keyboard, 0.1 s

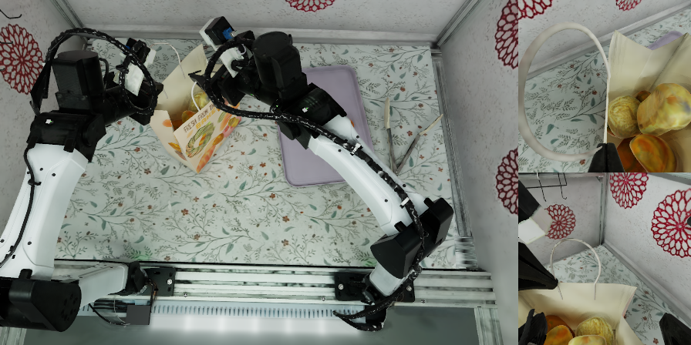R -83 528 387, -75 31 58, 59 -6 80, 92. L -212 599 372, 43 60 68, 84 2 -55, 2. Camera 874, 1 96 29, 100 -1 0

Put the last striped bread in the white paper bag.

R> d7 r2 w3 l1 L> x2
